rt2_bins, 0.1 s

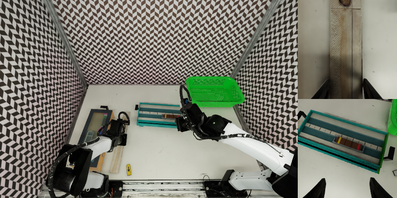R 278 -99 217, 64 17 -75, 26 -97 0, 62. L 270 244 17, 47 -5 -88, -9 -100 1, 46. Camera -129 80 883, 63 -1 -77, -1 -100 1

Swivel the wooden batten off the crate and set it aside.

0 128 128 128 128 128 128 86 127 128 127 129 128 130 72
